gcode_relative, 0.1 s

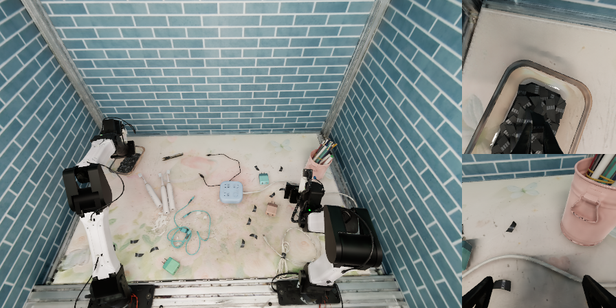R 377 -348 62, 88 -10 -47, -12 -99 -1, 92. L 575 411 69, 52 10 -85, 19 -98 0, 13. Camera -133 -47 881, 65 -2 -76, -3 -100 0

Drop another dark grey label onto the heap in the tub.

T2 G91 G1 X0.1 Y0.1 Z-1.0 A0.0 B0.1 C0.1 S0.0
